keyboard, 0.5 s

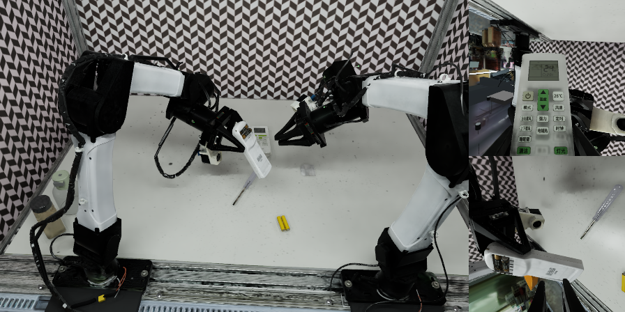R 112 519 658, -83 56 5, 56 83 -1, 13. L 25 519 645, 86 26 -43, 42 10 90, 53. Camera 707, 0 66 75, 100 0 0

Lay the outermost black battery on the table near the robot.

R> a12 r7 s1 k7 e13 j1 x1 L> d12 f14 w19 x40
